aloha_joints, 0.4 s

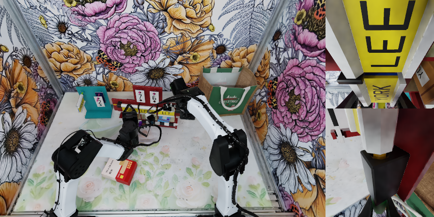R joints 21 113 107 -63 26 -63, 446 -202 180, 46 -28 -84, 86 -11 51, 17. L joints -37 120 57 63 -46 91, 478 96 157, 99 15 0, 0 1 -100, 54. Camera -135 -58 885, 65 -1 -76, -1 -100 1
[-0.646, 2.092, 1.002, 1.096, -0.802, 1.585, 0.57, 0.371, 1.978, 1.869, -1.099, 0.449, -1.097, 0.18]

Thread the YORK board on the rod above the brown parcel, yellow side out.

[-0.646, 2.092, 1.002, 1.095, -0.802, 1.585, 0.79, 0.376, 1.982, 1.876, -1.097, 0.438, -1.093, 0.04]
